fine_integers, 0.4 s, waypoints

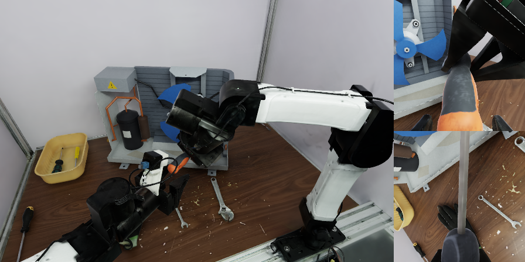R 228 -16 260, 57 14 -81, -66 -50 -56, 23. L 188 38 235, 58 -81 -6, -81 -58 0, 56. Camera -191 114 657, 76 -27 -59, -34 -94 0
22751,-1563,26022,-23254,12661,-6439,2346,18824,3826,23528,17089,-8823,16046,5595

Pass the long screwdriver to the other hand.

22747,-1570,26002,-23260,12662,-6440,0,20016,2378,25737,16456,-8559,16486,5576
